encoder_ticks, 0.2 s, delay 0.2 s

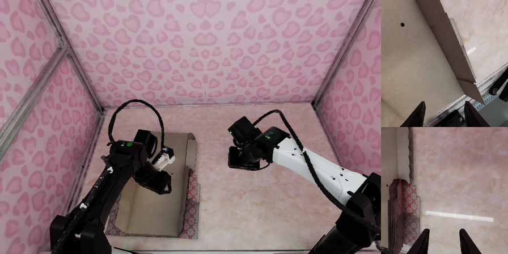R joints 37 95 84 -57 0 41, 310 -73 168, 28 22 -93, -4 -97 -25, 35. L joints -15 82 71 -75 19 16, 235 188 159, -3 -33 -94, -50 -81 30, 47. Camera -100 65 897, 63 2 -78, -3 -100 -5
2464,3130,3006,1395,2045,2512,35,1879,2987,2856,1197,2264,2229,47

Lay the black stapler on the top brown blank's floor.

2392,3059,2935,1363,2059,2384,36,1707,2981,2843,1233,2198,2143,56
